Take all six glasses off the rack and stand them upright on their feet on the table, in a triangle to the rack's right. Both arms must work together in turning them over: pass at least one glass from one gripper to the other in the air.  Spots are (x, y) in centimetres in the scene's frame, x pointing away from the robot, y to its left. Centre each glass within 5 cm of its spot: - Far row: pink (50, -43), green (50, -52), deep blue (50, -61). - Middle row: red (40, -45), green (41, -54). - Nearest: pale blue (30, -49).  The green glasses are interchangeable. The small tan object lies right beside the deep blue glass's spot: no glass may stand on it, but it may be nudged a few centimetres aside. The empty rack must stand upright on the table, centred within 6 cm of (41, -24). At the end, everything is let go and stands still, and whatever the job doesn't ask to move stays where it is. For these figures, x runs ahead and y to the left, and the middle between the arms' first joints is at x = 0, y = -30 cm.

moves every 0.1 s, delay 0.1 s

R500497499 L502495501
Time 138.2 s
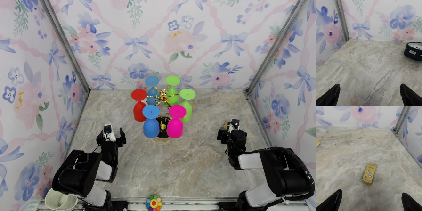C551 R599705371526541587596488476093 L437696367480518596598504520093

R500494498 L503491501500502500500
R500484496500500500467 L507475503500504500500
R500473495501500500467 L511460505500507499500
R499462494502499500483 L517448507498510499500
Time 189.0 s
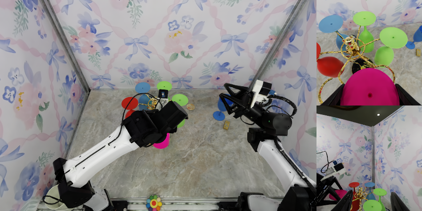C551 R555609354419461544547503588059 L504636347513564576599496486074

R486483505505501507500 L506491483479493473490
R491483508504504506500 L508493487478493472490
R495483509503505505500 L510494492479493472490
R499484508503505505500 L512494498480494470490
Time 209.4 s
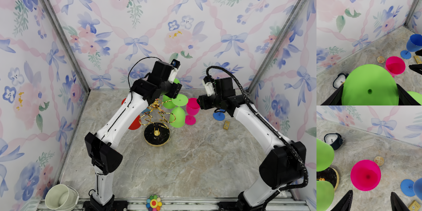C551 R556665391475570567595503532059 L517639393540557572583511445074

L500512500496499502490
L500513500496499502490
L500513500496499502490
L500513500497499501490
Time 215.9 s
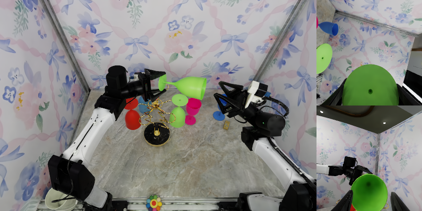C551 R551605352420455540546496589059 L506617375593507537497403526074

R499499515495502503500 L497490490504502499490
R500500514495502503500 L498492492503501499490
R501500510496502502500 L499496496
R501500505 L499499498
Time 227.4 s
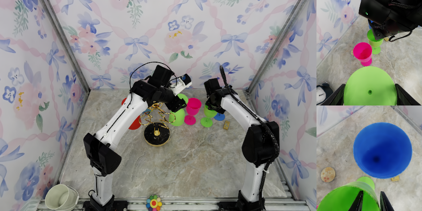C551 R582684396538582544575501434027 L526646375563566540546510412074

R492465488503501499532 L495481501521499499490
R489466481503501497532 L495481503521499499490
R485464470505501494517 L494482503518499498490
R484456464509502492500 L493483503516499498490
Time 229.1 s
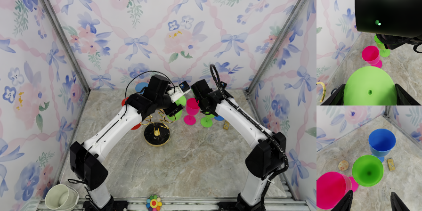C551 R569667384543572554577502436059 L523645374563556553544530415074

R509488493502503498500 L494485500504499497490
R509488493502503498500 L494485500504499497490
R508489494502503498500 L494485500504499497490
R506491496502502498500 L494484500504499497490
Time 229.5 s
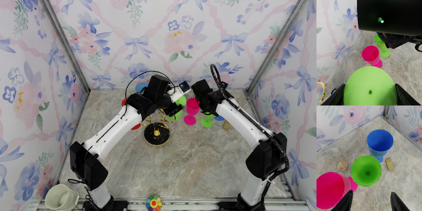C551 R570666382545571554576502435059 L523645374563556553544530415074

R503495498 L494485500504499497490
R501498500 L494484500504499497490
L494485500504499497490
L494484500504499497490
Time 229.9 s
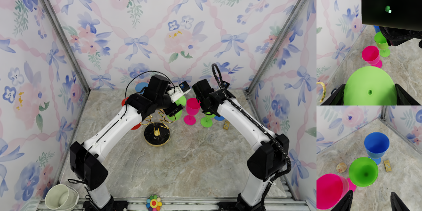C551 R571664382546570554575501434059 L523645374563556553544530415074

L494485500504499497490
L494485500504499497490
L494484500504499497490
L494484500504499497490
L494485500504499497490
L494485500504499497490
L494484500504499497490
L494485500504499497490
L495485501504499498490
L496486502503499498490
L496485502504499498490
L495483501504499498490
L493483500504499498490
L492482499504499498490
L491482499504499497490
L491482499504499497490
L491482499504499497490
L492482498504499497490
L493482497504499497490
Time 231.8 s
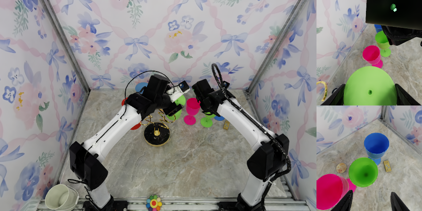C551 R571664382546570554575501434059 L522645374563556554545530416074

L494484497504499498490
L496489498503500498490
L497493499
L497493500
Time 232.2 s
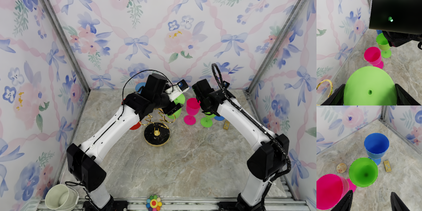C551 R571664382546570554575501434059 L521642374564554555545531416074

L497493500
L497493500
L497493499
L497493499
L498493499
L498494499
L498495499
L498495499
L498494499
L499494500
L499494500
L499494500
L499494499
L499494500
L499494500
L499495500
L499495500
L499495500
L498494499
L498494499
L496493498
L494493497
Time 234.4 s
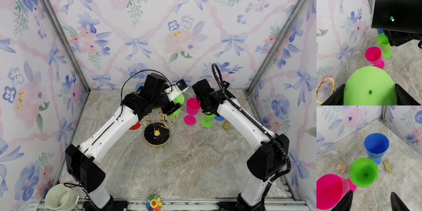C551 R571664382546570554575501434059 L520641374564554555546531417074

L493494496
L493495494
L493497493
L493499493
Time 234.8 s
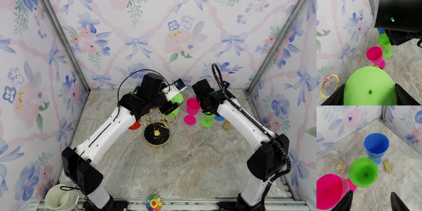C551 R571664382546570554575501434059 L518640372564553556546532417074

L492499494
L493500493
L497500491499500500490
L500501490
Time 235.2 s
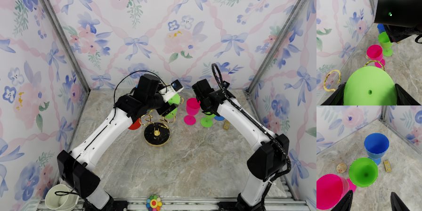C551 R571664382546570554575501434059 L515640371563553556547532418074

L505499490500500499490
L507499490
L511499490
L512498491
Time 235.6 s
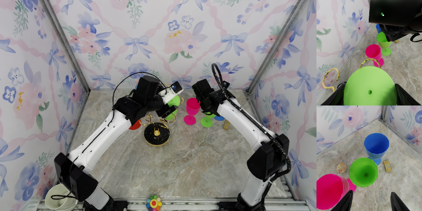C551 R571664382546570554575501434059 L517639368564553556546532417074

L513499493
L514499495
L516500496
L518500498
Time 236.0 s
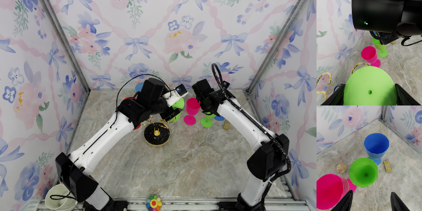C551 R571664382546570554575501434059 L521639365565553555545532416074

L515500500
L512501503500498500490
L509501506
L507501507
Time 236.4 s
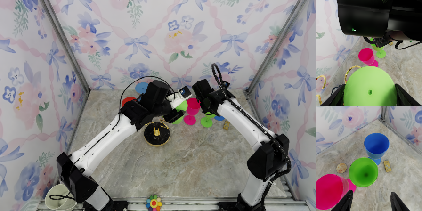C551 R571664382546570554575501434059 L523639363565553555545532417074

L507500506
L507499505
L507499505
L507499505
L507500505
L507500505
L507500505
L507500505
L507500505
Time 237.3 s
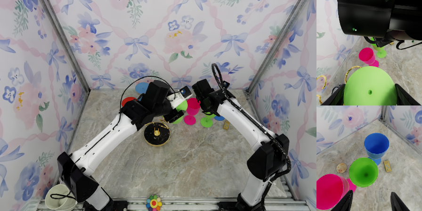C551 R571664382546570554575501434059 L523639363564553555545533417074

L506500504
L503500503
L501498502
L501498502
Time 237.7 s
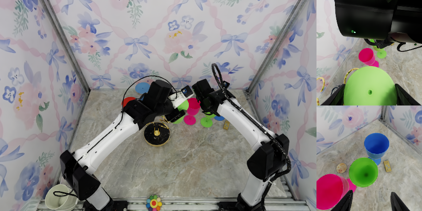C551 R571664382546570554575501434059 L524640364564553555545532417074

L501498502
L501498502
L501498502
L501499502
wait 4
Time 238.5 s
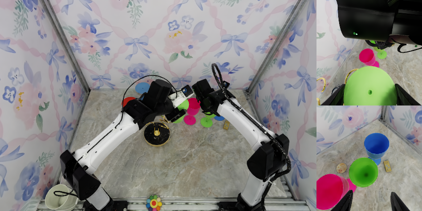C551 R571664382546570554575501434059 L524640364564553556546532417074

hold
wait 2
R499497499502499502500 L502500497497500498490
R499495498503497503500 L503502495494500497490
R497488497506494507500 L503501496490499494490
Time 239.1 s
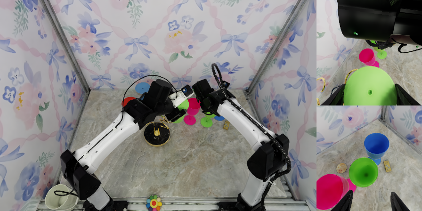C551 R571664382546570555575502434059 L525639365564553556547531417074

R496483494509491510500 L503502497486497492490
R494473493514487515500 L503501496480495489490
R492467494517484518500 L504502493475494487490
R489466496519482519500 L501500493471492484490
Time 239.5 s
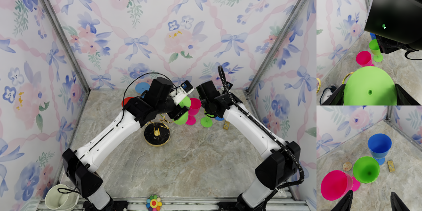C551 R570659378534568565580515442059 L527637365567552553554515417074

R488466499520481519500 L498499493468490483490
R487469501520481517500 L495497495467489483490
R485469502521480516500 L493496496467488483490
R484467501522479515500 L490496497466488482490
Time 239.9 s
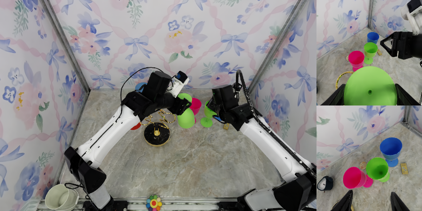C551 R569651375514560579583536458059 L526632366570552548564484425074

R484464500524478515500 L488497497465488481490
R485461499525478515500 L486496498465489478490
R484458498527477514500 L486495499465489477490
R483458497528477512500 L484493499465491474490
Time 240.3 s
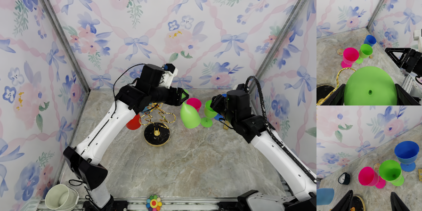C551 R567645373493546588583552479059 L521629369574550544567450445074

R483458495528477511500 L483489498466492472490
R483456493529477509500 L482487498468494470490
R484453491531477508500 L482485496471495469490
R484452488532477507500 L481480492472496467490
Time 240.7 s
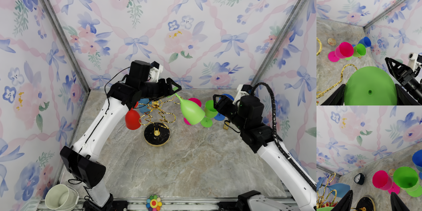C551 R565639372475527593579562503059 L515629374581544540556421474074

R484451485534476506500 L480473491474497465490
R485450482535477504500 L481468490475499464490
R486450479536477502500 L483467490476500464490
R486450477535478500500 L488468489477502467490
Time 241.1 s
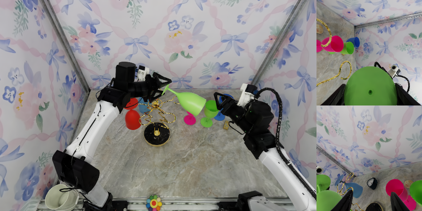C551 R563632370458504591572562530059 L507623376588526539528404501074

R487451474535479499500 L491471487478503469490
R487453472536479497500 L494474486483504475490
R488457470536480496500 L495478485487504480490
R489461470535481495500 L496482486492504487490
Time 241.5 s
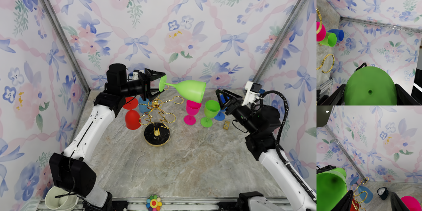C551 R561621366444481581565551557059 L505618376592510537502402521074

R490466469534482494500 L497488487496504493490
R491469468533483493500 L497494488498503496490
R491472467532484492500 L497498489499503498490
R490475468530486492500 L497499489
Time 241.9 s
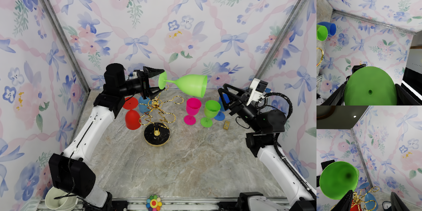C551 R559612361432464564557530577059 L505615376593505536496403524074

R489477470529487491500 L497501489
R487480476525490493500 L496502490
R485482482521493494500 L496502490
R484487487515495495500 L496502490
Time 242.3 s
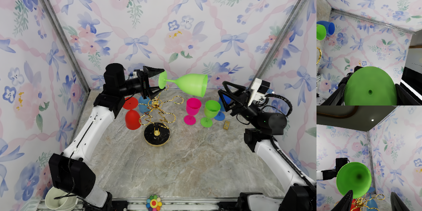C551 R556607358425456550550511586059 L505614376593504536495403524074

R483491492511497496500 L497503490
R486495495508498497500 L497503490
R490498499506500497500 L497503490
R495499500504501498500 L497503490
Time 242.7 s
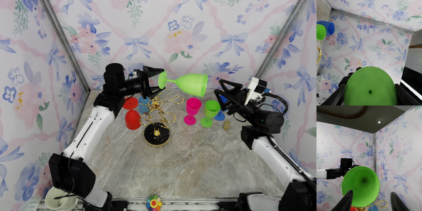C551 R551605356422455544547505588059 L505614376593504536495403524074

R498498499504501499500 L497503490
L497502491
L498500494
L499501497
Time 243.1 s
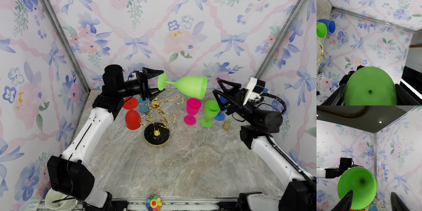C551 R550605356422455543547503588059 L504614373594504534495403524074

L500502499
L500503500
R500498499 L500503500
R500498499 L499503500
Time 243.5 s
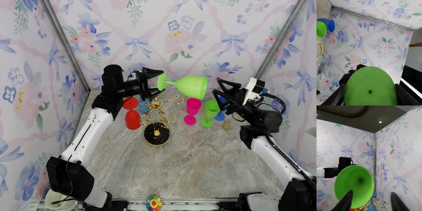C551 R550605357422455544548502588059 L504614373594504534495403524074

R500498499 L499503500
L500503500
L500502500
L500502500
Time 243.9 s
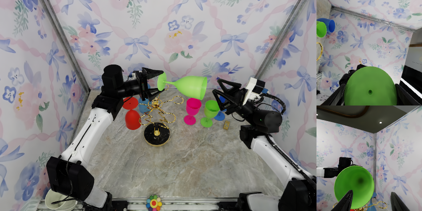C551 R550605356422454543548502588059 L504614373594504534495403524074

L500502500
L500502500
L500503500
L500502500
L500502500
hold
L500502500
L500502500
hold
L500502500
hold
R497499502499500499490
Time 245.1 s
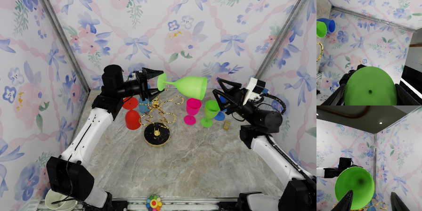C551 R550605356422454543548501588059 L504615373594504534495403524074

R493498503499501498490
R485495508498502497495
R479496513496504496500
R477497517495504496490
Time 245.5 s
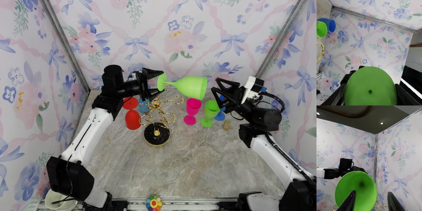C551 R546601356421454542547499588050 L504615373594504534496403525074

R478501521494505496490
R480505524494504497494
R481507523494504497500
R486506518496503498500
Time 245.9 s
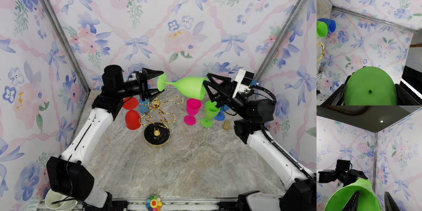C551 R539600361421457544549500587040 L504615373594504534496403525074

R490504512497502498500
R495503507498502499460
R498502504499501499460
R501501505497502501480 L501499498
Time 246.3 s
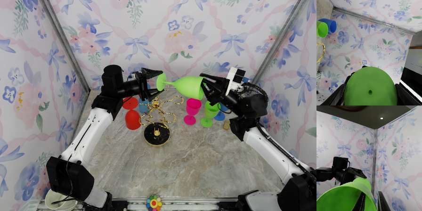C551 R534601361418460542548493588013 L503616374594506534495405531074

R506498511493504505488 L503494499507501501490
R507498511492504505488 L503493500508500501490
R507498512492504506489 L503493500508500501490
R507498512491503506490 L503493500509500501519
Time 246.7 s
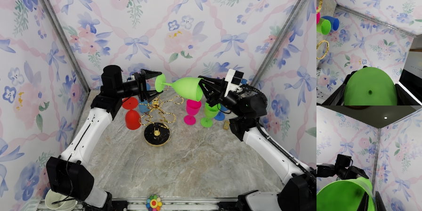C551 R534601361418460541548491587011 L503617374594507534495406532074

R507498512491503506490 L502493500509500501519
R508498510492503505490 L499493499508500501513
R508498503495502503490 L495495498504499500500
R514497497497501501490 L487496496
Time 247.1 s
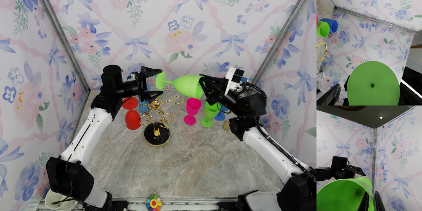C551 R535601364421460546550499586010 L503615373594505534497403525092

R520496492 L481498494
R528500490494502497490 L476501496504498504500
R530504486491502494490 L475504497506498509500
R531518488484502489490 L481511501510497516500
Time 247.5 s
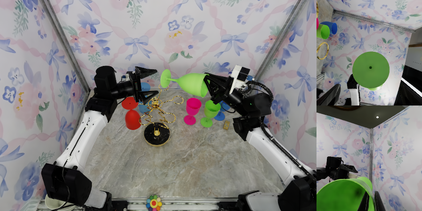C551 R543599364423462551555501584010 L496614371593506537499402519092

R529531494478502485490 L485515504513495522500
R531546502471503481490 L488515508516495527500
R531553505467504480490 L487519512516493530500
R532556503467505480490 L486524515514494532500
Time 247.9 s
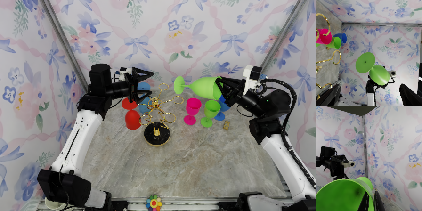C551 R555606365424485563562511577010 L492614371589517543519402500092

R530558498468504481490 L486532518511494534500
R529564498468505481490 L485536519509495536500
R528569500468505482490 L483535517509495538500
R527578504468506481490 L483533514509497539500
